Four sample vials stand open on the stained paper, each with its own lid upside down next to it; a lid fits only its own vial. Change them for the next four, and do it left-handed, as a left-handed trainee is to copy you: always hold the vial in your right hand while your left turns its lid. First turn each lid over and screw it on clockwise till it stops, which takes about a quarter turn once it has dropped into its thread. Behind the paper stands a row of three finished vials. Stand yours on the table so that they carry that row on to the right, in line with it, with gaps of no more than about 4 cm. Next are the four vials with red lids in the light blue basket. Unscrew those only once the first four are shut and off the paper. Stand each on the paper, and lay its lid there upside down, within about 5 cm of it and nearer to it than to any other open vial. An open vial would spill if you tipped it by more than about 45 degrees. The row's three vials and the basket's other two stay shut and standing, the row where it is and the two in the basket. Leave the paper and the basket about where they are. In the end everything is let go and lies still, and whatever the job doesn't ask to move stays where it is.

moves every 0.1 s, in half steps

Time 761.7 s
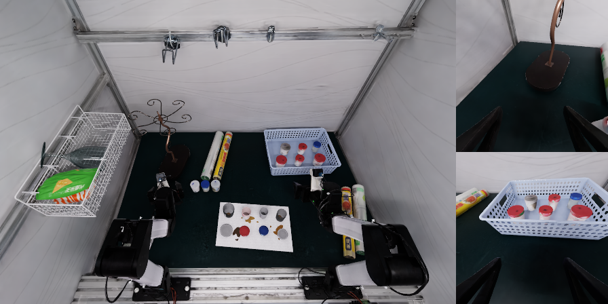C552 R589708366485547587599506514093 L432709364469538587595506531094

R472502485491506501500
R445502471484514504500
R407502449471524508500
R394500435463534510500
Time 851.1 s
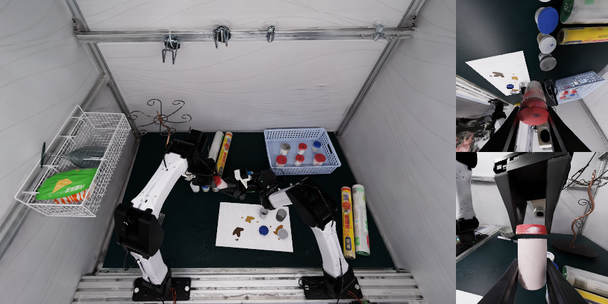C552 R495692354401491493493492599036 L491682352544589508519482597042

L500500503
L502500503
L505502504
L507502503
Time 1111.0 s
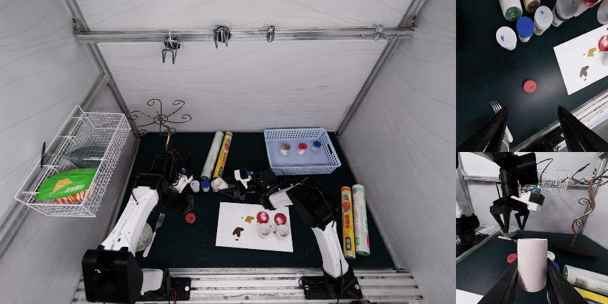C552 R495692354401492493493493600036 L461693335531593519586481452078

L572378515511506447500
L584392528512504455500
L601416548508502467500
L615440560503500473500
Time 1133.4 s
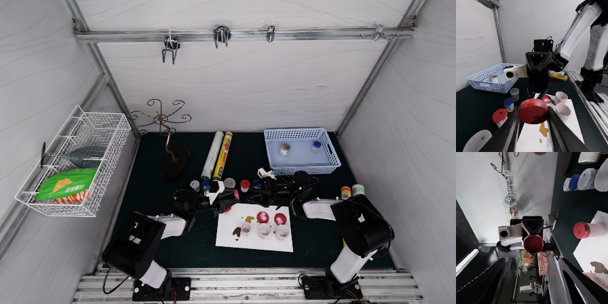C552 R523684340400499493499600500080 L512682337598500522522500402042

L500502503
L500502503498498501504
L500502503
L500502503498498501490
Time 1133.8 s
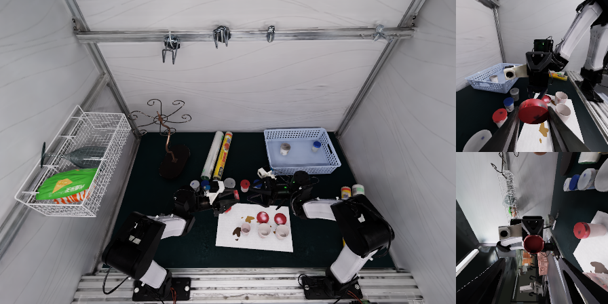C552 R523684340400499493499600501080 L512683337598500522522500402042

hold
L500500503500500500504
hold
R486502498 L500500503500500500490
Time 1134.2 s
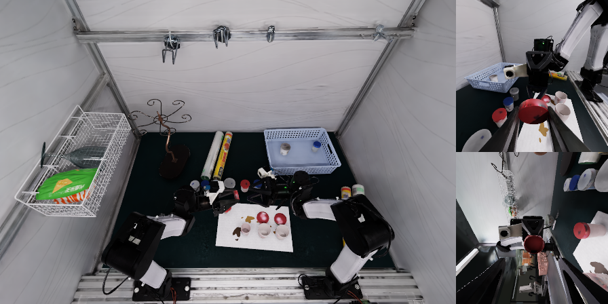C552 R523684340400499493499600501080 L512683337598500522522499402042

R471504494
R453504492 L500500503500500500504
R440506492
R440506496 L501500502500500500490
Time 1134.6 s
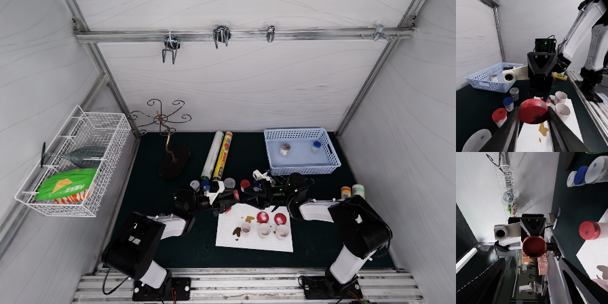C552 R517684337400499491499600501080 L512683337598500522522499402042

R446506507
R459508512499506498500 L500500503500500500504
R468508513499506498500
R478510514497506500500 L500500503500500500490
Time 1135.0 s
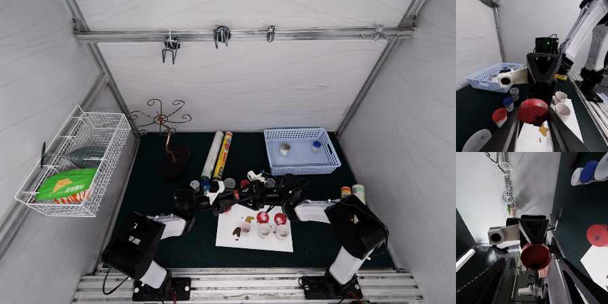C552 R512683336400499492499600502080 L512683337598500522522500402042

R482508513
R487508512 L501502502500500500504
R488506511
R487506509 L500502500500500500490
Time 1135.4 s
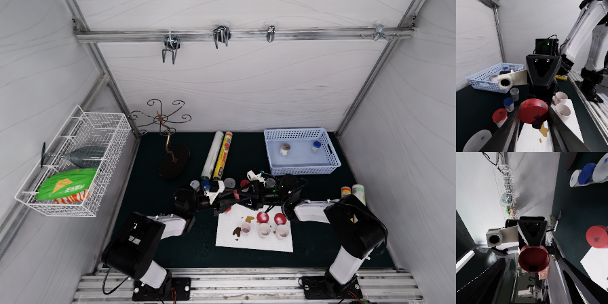C552 R512684337400500494499600501080 L512682337598500522522500402042

R489506508
R490504507 L500502500500500500504
R495498504
R497496502 L500500500500500500490
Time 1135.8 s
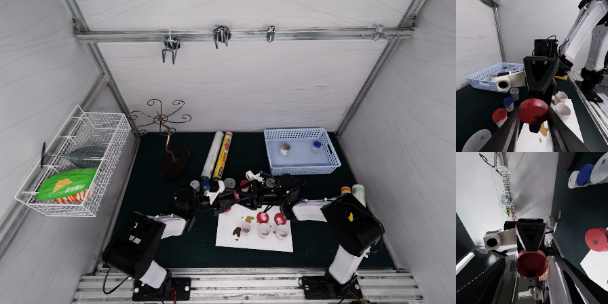C552 R511685338400500494500600501080 L512683337598501522522499402042

hold
hold
L500498500502500499504
hold
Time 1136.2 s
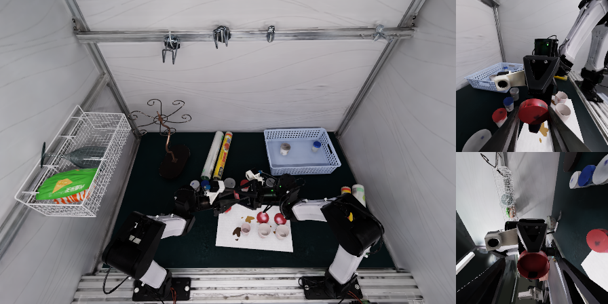C552 R510684338400499494499600501080 L512683337598500522522500402042

R500500500500500500460 L500498500500500500490
R500500500502500499460
R500500500502500499471
R500500500502500499491 L500502500500500500504
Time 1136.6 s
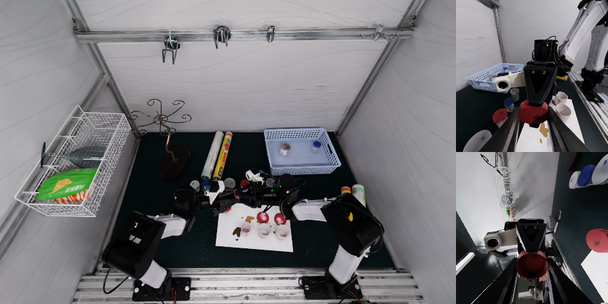C552 R510685338400499494499600501042 L512682337598500522522500402042

R500500500502500499492
R500500500502500499492 L500502500500500500490
L500500500500500500540
L500502500500500500540
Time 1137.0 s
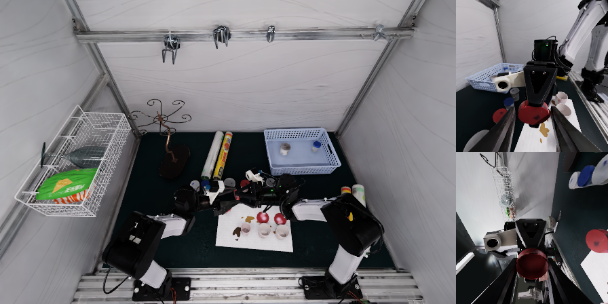C552 R510685338400500494500600501042 L512682337598500522522500402068

L500502500500500500528
hold
R502496499
R502496499
